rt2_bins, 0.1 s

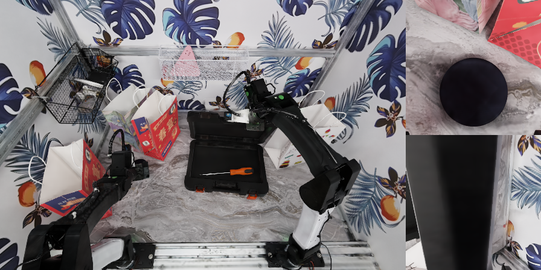R 446 -167 256, 55 -5 -83, 83 -6 55, 43. L 318 327 79, 65 11 -76, 18 -98 1, 93. Camera -73 44 808, 63 -2 -78, -1 -100 2

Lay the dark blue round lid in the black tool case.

0 128 128 128 128 128 128 150 128 129 113 128 133 128 0
